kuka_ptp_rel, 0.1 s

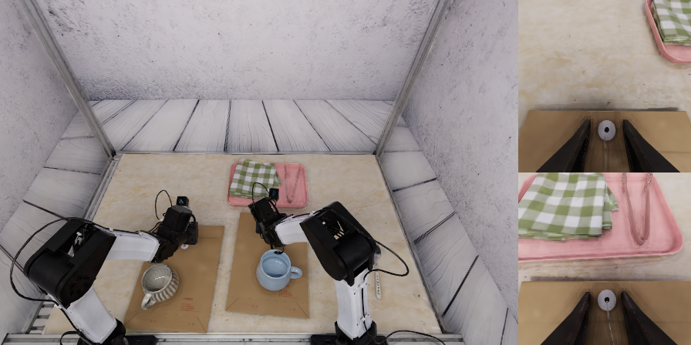R joints 36 113 55 3 26 31, 402 -115 22, 69 -6 -72, -9 -100 0, 39. L joints -27 99 36 15 -16 -18, 365 172 29, 70 -5 -71, -6 -100 1, 40. Camera -149 -67 880, 67 0 -74, 0 -100 0

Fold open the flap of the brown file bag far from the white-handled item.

R: PTP_REL {A1 0.02, A2 -0.03, A3 0.03, A4 -0.08, A5 0.01, A6 0.02}
R: GRIP(39.7)
L: GRIP(40.0)
